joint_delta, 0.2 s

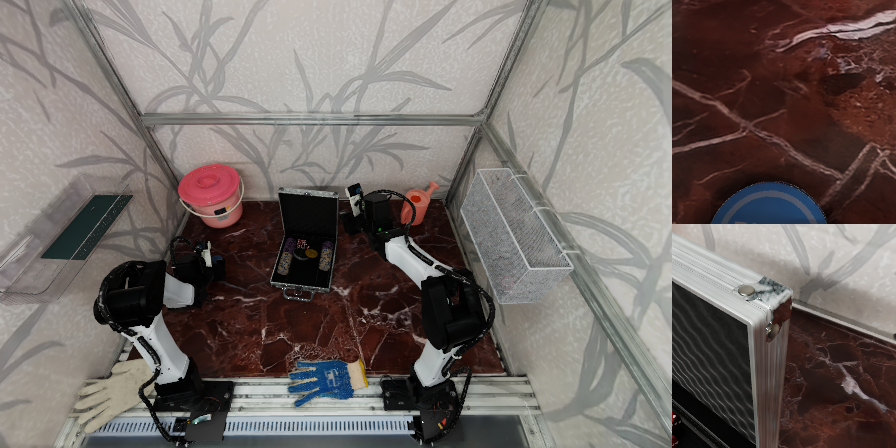R joints 18 99 71 1 -10 -5, 485 -122 212, 78 43 -45, 48 -88 -1, 57. L joints 11 110 33 45 4 3, 420 366 15, 84 7 -53, 8 -100 0, 57. Camera -123 -73 886, 64 -1 -77, -1 -100 0

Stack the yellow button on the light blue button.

R500500500500500500499 L488419480441489493501
